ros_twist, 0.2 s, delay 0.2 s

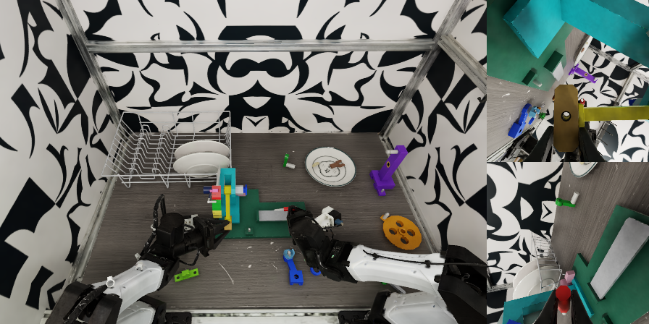R 288 -91 139, 91 14 -40, -37 -22 -90, 12. L 246 116 114, 51 -80 -31, 54 1 84, 22. Camera -125 73 887, 63 -2 -78, -1 -100 1

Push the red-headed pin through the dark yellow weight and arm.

right_twist: {linear: {x: -0.047, y: 0.111, z: -0.146}, angular: {x: 0.31, y: -0.31, z: 0.19}}
right_gripper: {position: 0.000}
left_twist: {linear: {x: 0.000, y: 0.000, z: 0.000}, angular: {x: 0.00, y: 0.00, z: 0.00}}
left_gripper: {position: 0.009}
